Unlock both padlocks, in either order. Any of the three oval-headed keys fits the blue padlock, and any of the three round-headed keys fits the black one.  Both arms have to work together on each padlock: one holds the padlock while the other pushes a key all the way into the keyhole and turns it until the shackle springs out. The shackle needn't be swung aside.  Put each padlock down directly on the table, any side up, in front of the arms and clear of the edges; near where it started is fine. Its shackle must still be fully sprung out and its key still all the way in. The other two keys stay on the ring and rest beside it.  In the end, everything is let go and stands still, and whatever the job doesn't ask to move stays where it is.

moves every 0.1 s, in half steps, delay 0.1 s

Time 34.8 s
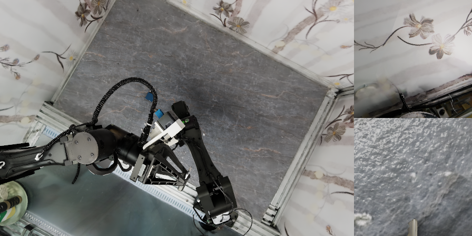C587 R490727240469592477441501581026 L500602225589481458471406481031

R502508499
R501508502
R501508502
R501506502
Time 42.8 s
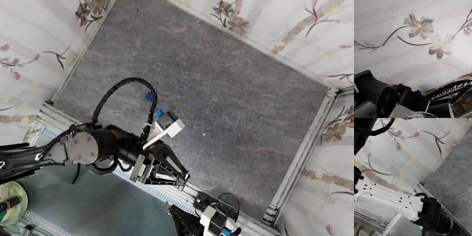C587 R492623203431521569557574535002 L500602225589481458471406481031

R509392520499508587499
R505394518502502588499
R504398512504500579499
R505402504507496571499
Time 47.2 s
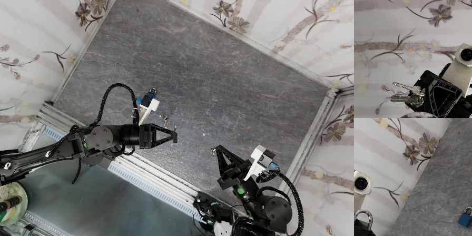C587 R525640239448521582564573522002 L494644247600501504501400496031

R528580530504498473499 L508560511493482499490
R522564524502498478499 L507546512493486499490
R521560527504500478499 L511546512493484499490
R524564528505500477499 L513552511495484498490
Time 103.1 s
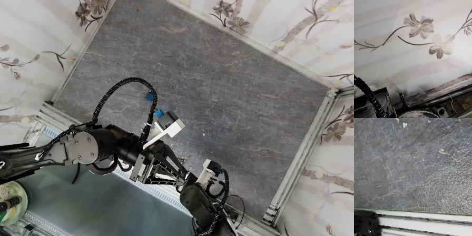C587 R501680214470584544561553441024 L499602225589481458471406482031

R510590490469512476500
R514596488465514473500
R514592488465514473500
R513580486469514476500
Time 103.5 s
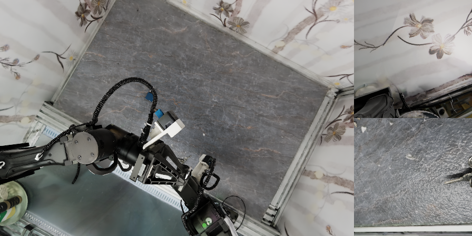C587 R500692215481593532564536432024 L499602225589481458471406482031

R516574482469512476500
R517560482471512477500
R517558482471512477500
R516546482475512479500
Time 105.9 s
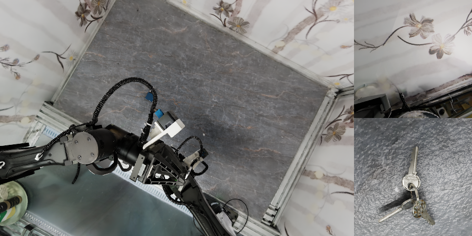C587 R502711213507600502559497420024 L499602225589481458471406482031

hold
L492520523503506514490
L484540543507512526490
L484542543508512527490
L483552532509518529490
L485566522509522529490
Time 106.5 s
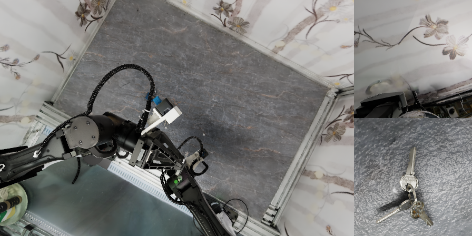C587 R503711213507600502559497420024 L497607232589491456480404480031

L486582528509524534490
L490594533507520535490
L490598528506522533490
L487598523506522531490
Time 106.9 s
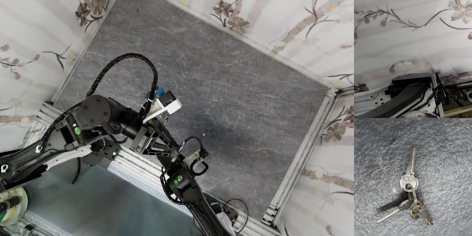C587 R503711213507600502559497420024 L495619238586506449492403477031

L489572513503518523490
L489572513503516523490
L486574512505518522490
L485586519506518524490
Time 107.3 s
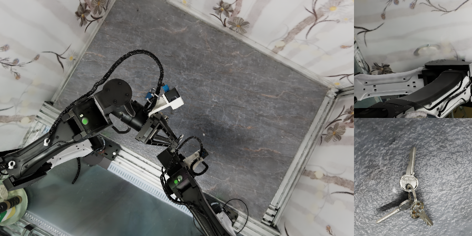C587 R503711213507600502559497420024 L494630242582517445501404473031

L489570513502514520490
L486576508500516521490
L482576505500516521490
L483588511499518523490
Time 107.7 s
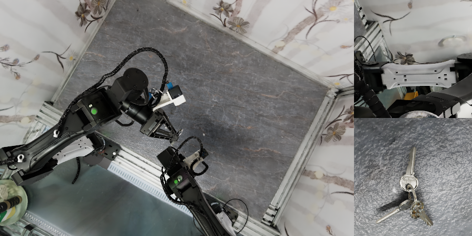C587 R503711213507600502559497420024 L494642245577527442509406468031

L485566506496514518490
L483568502496514518490
L482568501499514519490
L486586508499514523490
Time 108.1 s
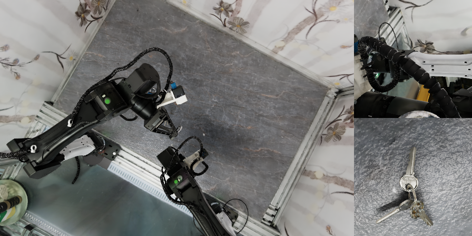C587 R503711213507600502559497420024 L493652247571534439514407465031

L488570507495510521490
L486572508496510522490
L484574504498510522490
L487590505496512527490
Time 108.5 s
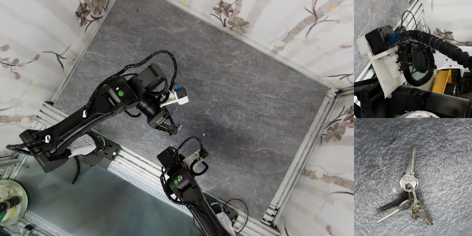C587 R503711213507600502559497420024 L494663249566541437519410462031

L486572503495508523490
L485578501494510526490
L485582497495510528490
L485600497495512532490
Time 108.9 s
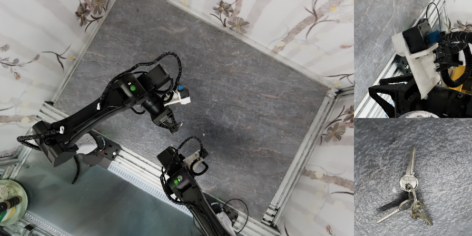C587 R503711213507600502559497420024 L494674251560548436524413457031

L483580493493508529490
L483582489494510531490
L484584484494512531490
L489600483494514535490
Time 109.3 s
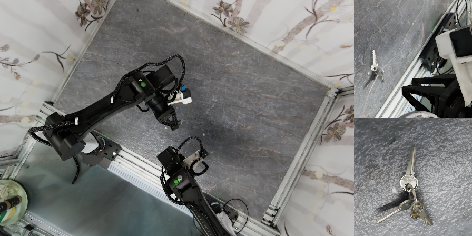C587 R503711213507600502559497420024 L495685253553555436530417454031

L486580483492510532490
L487578480495510532490
L488576477497512531490
L490586473494514535490
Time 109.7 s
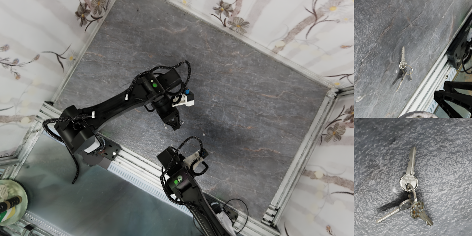C587 R503711213507600502559497420024 L496697253544562435536421449031

L488578474494512535490
L489560476495510532490
L492540477496508527490
L495532478496506527490
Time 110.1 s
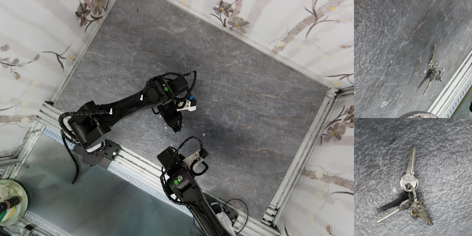C587 R503711213507600502559497420024 L497708251534568434541427445031

L491532475495506528490
L488530477492504527490
L484526479490502528490
L482524480490502528490
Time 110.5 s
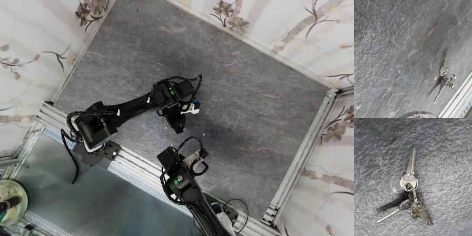C587 R503711213507600502559497420024 L499711249529571435542430442031

L483522477490502528490
L481522474490504528490
L478518476489502526490
L475512479488500525490
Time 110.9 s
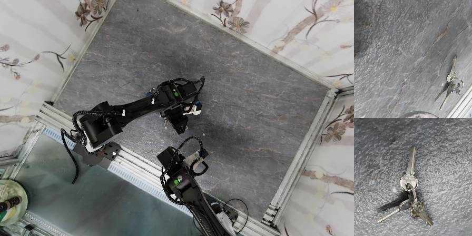C587 R503711213507600502559497420024 L501714248525573436543432440031

L472508481487498523490
L473506483487500523490
L473506483486500521490
L473506483486500521490
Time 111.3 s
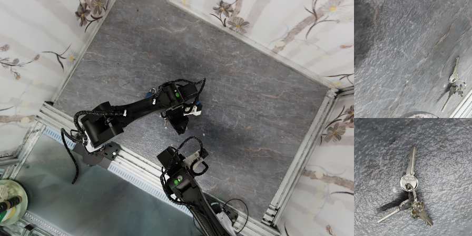C587 R503711213507600502559497420024 L501714249525573436544433440031

L472506481488500520490
L474500482489500517490
L481496485491500512490
L485494490493500508490
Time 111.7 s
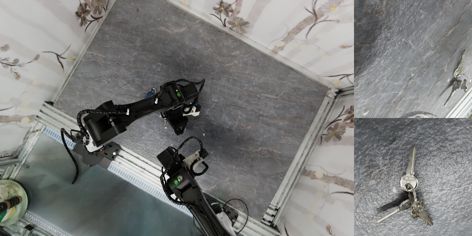C587 R503711213507600502559497420024 L498715247520572434548434443031

L491496491496500505490
L496498493
L500498496
hold
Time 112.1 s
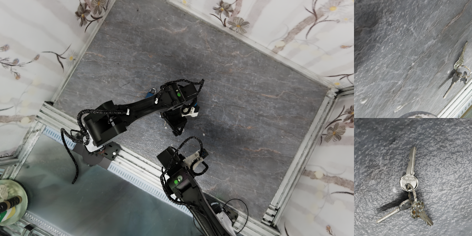C587 R503711213507600502559497420024 L497715246518572433550434443031

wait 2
R512518509507506492505
R525534521513514482505
R529550523517518477500
R523554526517518477500
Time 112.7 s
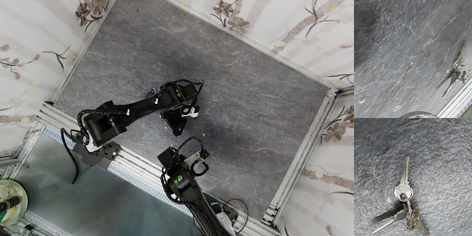C587 R505714213512599505557497418029 L497715246518571433550434444031

R515552524515514481500
R510544522511512487500
R508538519509508491500
R508534514505508493500
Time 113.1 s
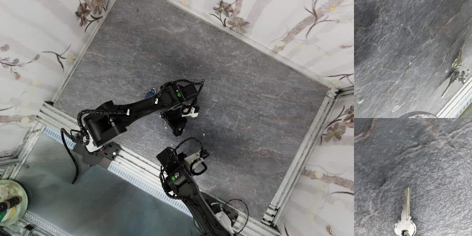C587 R506720215518598509553498415029 L497715246519571432550434444031

R508532511503506494500
R507528510503504494500
R507526508503504494500
R507526508502504495500
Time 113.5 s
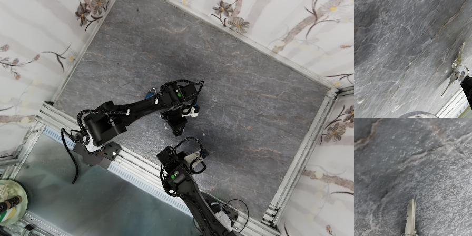C587 R507724216519598510552499415029 L497715246519571432550434444031

R507528505501504493500
R507526505501504493500
R507520505501504493500
R507516505502502495500
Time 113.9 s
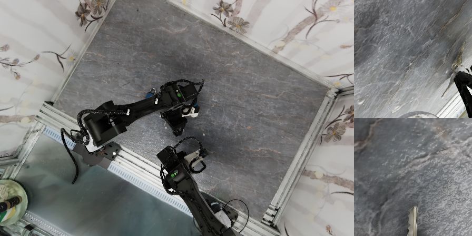C587 R507726216519598510551499414029 L497715246519571432550434444031

R506512503
R508512502499502494500
R508510502499502494500
R508510502499502494500
